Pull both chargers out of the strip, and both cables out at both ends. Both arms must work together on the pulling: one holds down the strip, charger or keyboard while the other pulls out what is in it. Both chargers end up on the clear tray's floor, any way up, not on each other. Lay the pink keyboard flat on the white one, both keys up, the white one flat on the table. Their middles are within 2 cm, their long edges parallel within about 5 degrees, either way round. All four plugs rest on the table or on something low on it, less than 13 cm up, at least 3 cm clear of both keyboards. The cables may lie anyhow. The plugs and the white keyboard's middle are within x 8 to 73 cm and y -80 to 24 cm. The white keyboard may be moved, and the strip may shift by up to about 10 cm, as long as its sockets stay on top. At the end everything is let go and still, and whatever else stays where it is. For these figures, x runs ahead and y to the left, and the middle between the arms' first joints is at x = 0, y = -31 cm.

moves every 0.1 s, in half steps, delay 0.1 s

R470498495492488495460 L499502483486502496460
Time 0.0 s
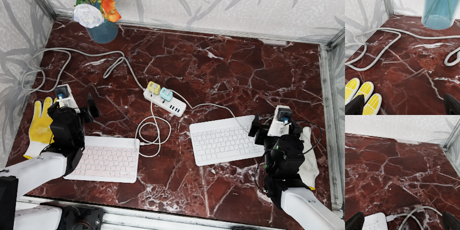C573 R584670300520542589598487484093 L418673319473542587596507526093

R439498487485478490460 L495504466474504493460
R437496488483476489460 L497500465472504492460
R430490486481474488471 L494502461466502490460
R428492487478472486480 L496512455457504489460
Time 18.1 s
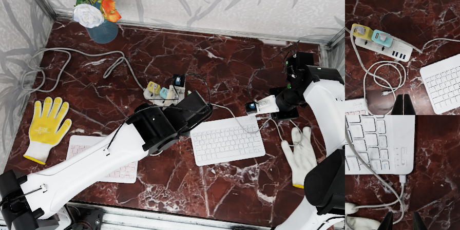C573 R588678307502600495489505599025 L504652298510588546598498482000

R501490503 L495502508505496503500
R501490503 L495502508505496503500
R501492503 L496502507505496503500
R501496503 L497502505
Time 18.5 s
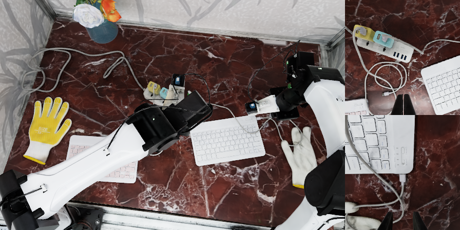C573 R588677307502600496489505599025 L503652299509588547599499483000

hold
hold
hold
hold
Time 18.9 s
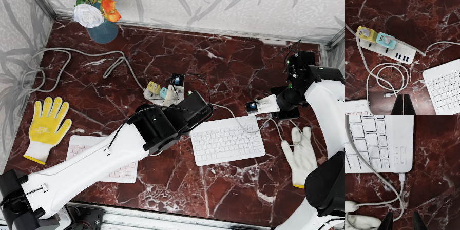C573 R588677307502600496489504599025 L503652299508587548599500484000

hold
L518524497491514504500
L534546498482528505500
L548562495476540508500
L558562494472548506500
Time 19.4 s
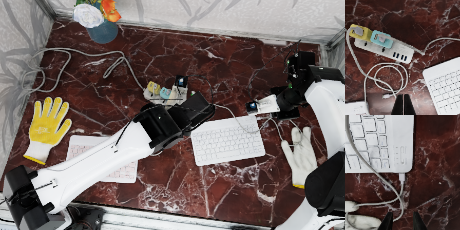C573 R588677307502600496489504599025 L506659299507590542597503477000

L562554492471552505500
L561550494470554502500
L553552491469552504500
L544556487468550506500
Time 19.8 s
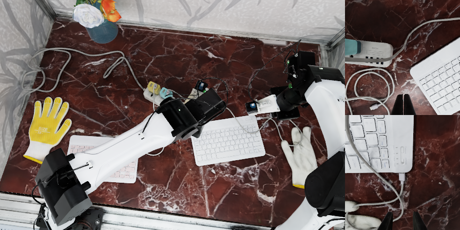C573 R588677307502600496489504599025 L516669299512595528589502455000

L537556486470546507500
L531556484472544506500
R493516500 L519556486478534505500
R487532499500498500500 L509556487482524503500
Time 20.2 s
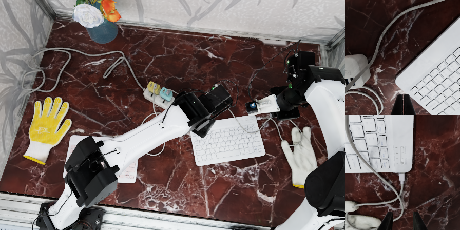C573 R588677307502600496489504599025 L523680298512598515579500438000

R482546495 L501550491487516501500
R475552494 L500542496489510498500
R475552498500496500500 L499540497492506497500
R477554499 L497540498492504497500
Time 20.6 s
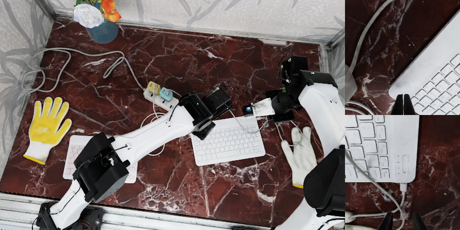C573 R586683306502600496487504599025 L524686298512599512576499435000

R484542499 L497540498494504498500
R490530501 L495540497494504498500
R494520501 L497530498494504498500
R497518498 L495524497492502497500
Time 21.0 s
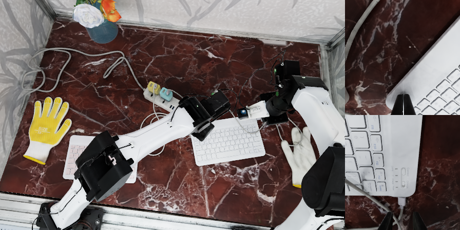C573 R584686307502600498486502599025 L524689297511599512575499434000

R496524495 L497524498492502497500
R495530492 L495524497494502498500
R495534492494502501500 L495524497494502498500
R495536492494502501500 L495524497494502498500
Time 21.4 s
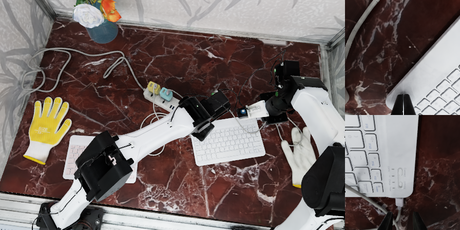C573 R584687307502600498486502599025 L524689297511599512575499434000

R494536494 L488534492489502502500
R495536492 L481544485487502506500
R495530492 L481542485487502506500
R494524494 L474550481485502509500
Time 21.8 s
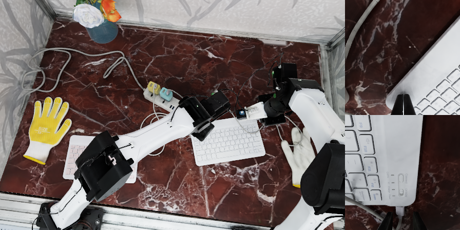C573 R584690307502600498487502599025 L524689297511599512575499434000

R496518495 L469556478483502513500
R496516495 L466562476481502514500
R495516492 L466562476481502514500
R495516492 L462566474480502516500
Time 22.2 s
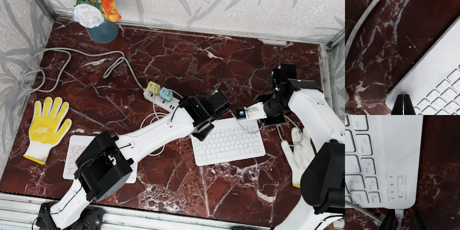C573 R584691307502600498487502599025 L524689297512599512575499434000

R495514492 L459570471479502518500
R496510495 L456574469478502519500
R496508495 L453578465477502521500
R496508495 L452580464474502522500
R496508495 L453580465475502520500
R496508495 L453580465477502521500
R496508495 L453580465477502521500
R496508495 L452580467477502521500
R496508495 L453580465475502520500
R496508495 L453580465475502520500
R496508495 L453580465477502521500
R496508495 L453580465477502521500
R496508495497500501475 L452580467477502521500
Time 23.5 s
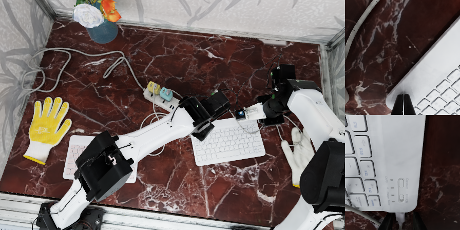C573 R584692307502600497487503599025 L524690297512599512575499434000

R496508495497500501475 L453580465475502520500
R497508498497500501490 L453580465475502520500
R497508498497498501491 L452580467477502521500
R497508498499498502491 L453580465477502521500
R497508498499498502491 L453580465477502521500
R497508498 L453580465475502520500
R497508498 L453580465475502520500
R503506499498500499491 L452580467477502521500
R507504500498500496491 L452580467477502521500
R512504503499500494491 L453580465477502521500
R517502504500500493491 L453580465475502520500
R523500505499500490491 L453580465475502520500
R527500506500502488491 L452580467477502521500
R532498506501502487491 L453580465477502521500
R538498508502502485491 L453580465475502520500
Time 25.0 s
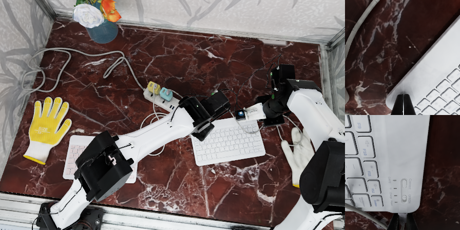C573 R584692306503600496487504599009 L524690297512599512575499434000

R541496510502502482491 L453580465475502520500
R547494511503504481491 L453580465477502521500
R555492514504504479491 L453580465477502521500
R563492516505506477491 L452580467477502521500
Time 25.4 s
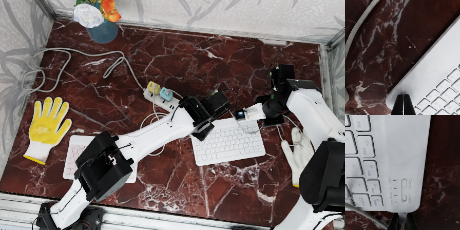C573 R584692306503600496487504599009 L524690297512599512575499434000

R573490523504508479491 L453580465475502520500
R586488529504510479491 L453580465475502520500
R604484542505516484491 L452580467477502521500
R615482550505518489491 L453580465477502521500
R500500500500500500491 L453580465476502523500
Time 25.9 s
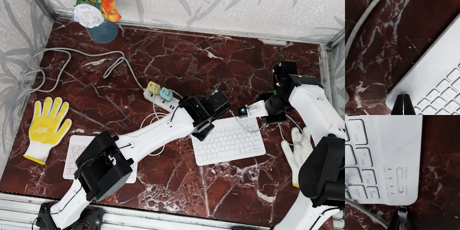C573 R588691308504600495490506599009 L524689298512599512575499434000

R500500500500500500491 L453580465475502520500
R485500476 L453580465475502520500
R494496484 L453580465477502521500
R500496486 L453580465476502523500
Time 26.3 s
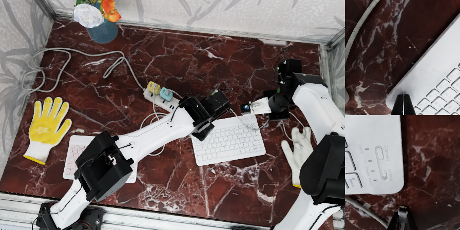C573 R590692311505600498491503600009 L524689298512599512575499434000

R500496486 L453580465477502521500
R514482492493504503491 L453580465475502520500
R529468499494508506491 L453580465475502520500
R550468511494512506491 L453580465475502520500
R565470518497512505491 L453580465477502521500
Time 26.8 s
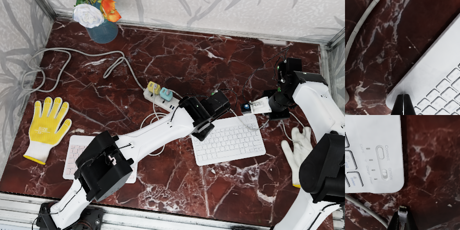C573 R592690312503600496493505600009 L524690298512599512575499434000

R557478510497510505491 L453580465477502521500
R546488503495506504491 L453580465476502523500
R535490501495502504491 L453580465475502520500
R532488506 L453580465475502520500
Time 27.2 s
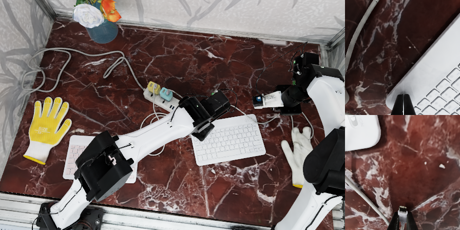C573 R601691315502600495501505600009 L524690298512599512575499434000

R529486507498500503491 L453580465477502521500
R528484504 L453580465477502521500
R524484499 L453580465477502521500
R517488496 L453580465475502520500
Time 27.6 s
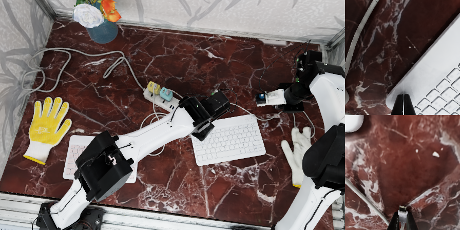C573 R603691316501600494501506600009 L524690298512599512575499434000

R510494495 L453580465475502520500
R508498498 L453580465477502521500
R508502498 L453580465476502523500
R508502498 L453580465477502521500
R508502498 L453580465475502520500
R508502498 L453580465475502520500
R508502498 L453580465476502523500
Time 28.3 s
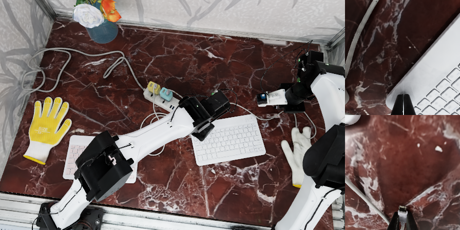C573 R604692316501600494501506600009 L524690298512599512575499434000

R508502498 L453580465477502521500
R508502498 L453580465477502521500
R508502498 L453580465475502520500
R508502498 L453580465475502520500
R508502498 L453580465475502520500
R508502498500500500519 L464554475483502515500
R508502498500500500519 L477528483489502510500
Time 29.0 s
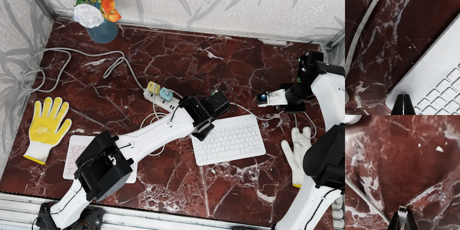C573 R604692316501600493500507600012 L524690298512599512575499434000

R508502498500500500515 L490502494495500504500
R507502500 L491500492495500504500
R507502500 L494472494496500502500
R507502500 L497442498497500501500
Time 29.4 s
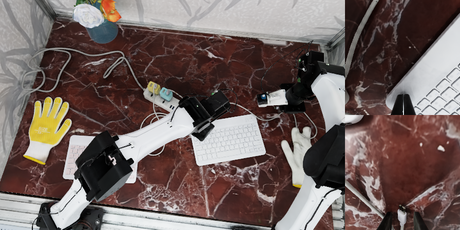C573 R604692316501600493501507600026 L523689297511599512575499434000

R507502500 L499434502
R506466499 L499414502
R502428497 L492404495
R499394494502500501500 L487394491
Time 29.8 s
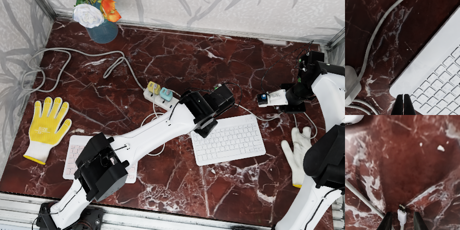C573 R604691316500600493501507600026 L525680299513598513575499434000

R494370491 L481392488494500506500
R464382482502504511513 L476402485494500506500
R438394475503510521513 L470418483491500506500
R441416474502510520507 L465454480489500510500
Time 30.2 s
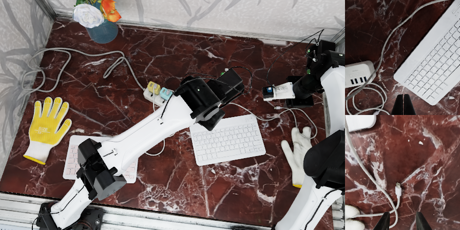C573 R602679317497600494502506600039 L527658300517597517576498435000

R426424479507514523500 L458470488491496506500
R411432484511516528500 L450478492492494502500
R410436485512518529500 L452474500495494497500
R407434497516520531500 L449448520507490478500
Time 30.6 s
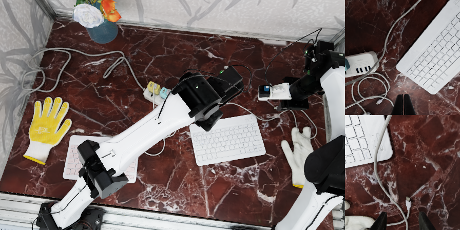C573 R591676313484599494506507600039 L521660298510599512576500435000

R405434504520522532500 L449430536516486463500
R412438503518522531500 L454432535519486460500
R407436505520522532500 L467432545524486451500
R405432511522522533500 L473444549525488450500
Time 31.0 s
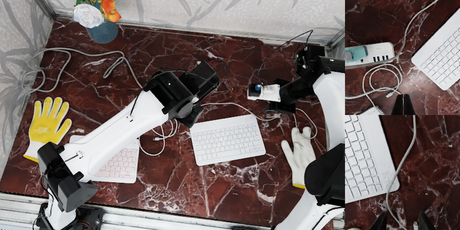C573 R579674311471596499514505599039 L510655303519596520582496442000

R411434510520522532500 L474456540521490456500
R408432510521522535500 L474450545522488455500
R405432511522524536500 L473444547526488452500
R413434511521522535500 L475446539524490456500
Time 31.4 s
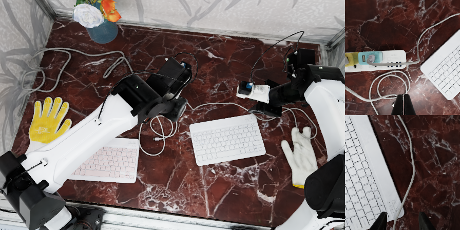C573 R566672310457590506523504597039 L502655308530591529585488449000

R409432513522522536500 L478448543522492457500
R404428517524522537500 L485452545521494459500
R412432515521520535500 L486462536518496464500
R408428517522522536500 L491476537517498470500
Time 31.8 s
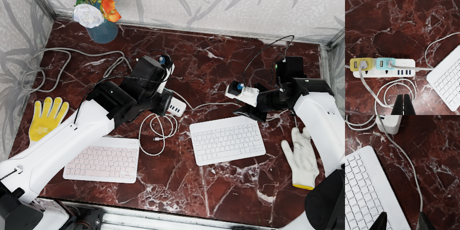C573 R554670308447584513530504595039 L496654313538584538586482453000

R407426519523522538500 L498482537514500474500
R414428516522522536500 L505482534515502476500
R410422518525522539500 L506494535512504481500
R408418522526522541500 L508508536510506485500
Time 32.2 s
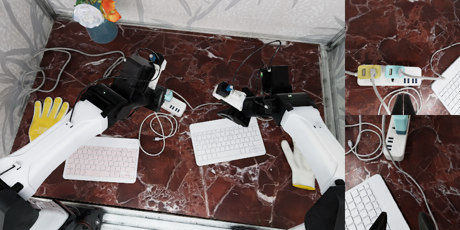C573 R539668307437575521539506592039 L494656318543579543586477455000

R415420522525520539500 L509516534506506487500
R410418526526520538500 L508516521504506490500
R408418529526522541500 L507506512503508492500
R425422528525518535500 L507492504504508493500
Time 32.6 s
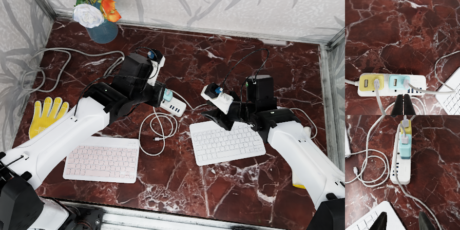C573 R526667306429564529545509589039 L494660322545578544586475456000

R432428535524516529500 L507488504504508493500
R443432544525516523500 L505490503504506493500
R446444544523514520500 L505490503502506494500
R461458532517510514500 L504492500502506494500
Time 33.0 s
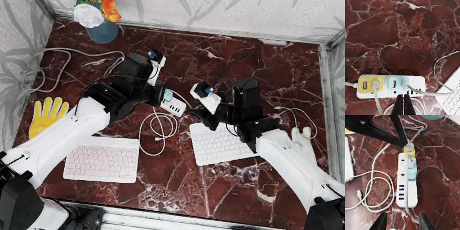C573 R516664308424554536548509587039 L495659323547576544585474454000

R471472531513508509500 L503494499
R481478530512508508500 L503496499
R479478529511506505500
R477474528513506506500
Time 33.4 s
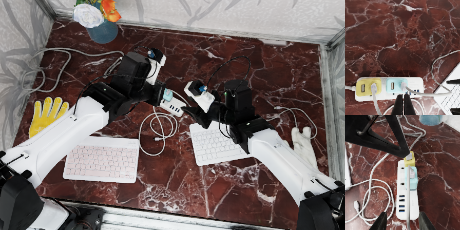C573 R513667310424553538550510586039 L495658323549575544584473452000

R477468528513504506500
R477462533516504505500
R478460534516504505500
R478458534516504505500
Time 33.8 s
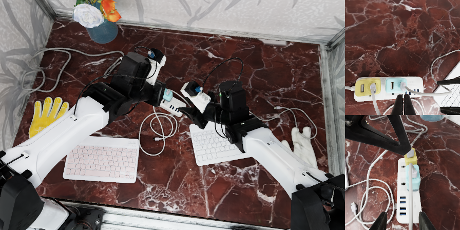C573 R511669311425554537550511586039 L495659323549575543584473452000

R481454530517504506500
R484452528516504508500
R488450526515504507500
R489450524515504507500
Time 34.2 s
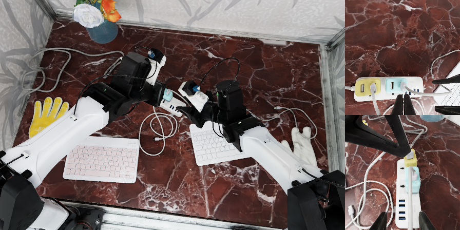C573 R510670312425554538550511586039 L495659323549575543584473452000

R489452524516504505500
R489452524516504505500
R492454521514502504500
R493464515510502504500
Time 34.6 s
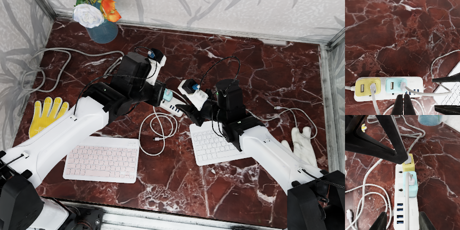C573 R509667314424551540551508586039 L495659323549575543584473452000

R497476508505502503500
R499484502
R501488498
R501488498
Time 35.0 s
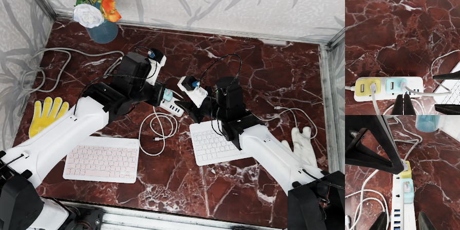C573 R508665315424550542552508585039 L495659323549575543584473452000

R499490497
R499494497
hold
R501504498
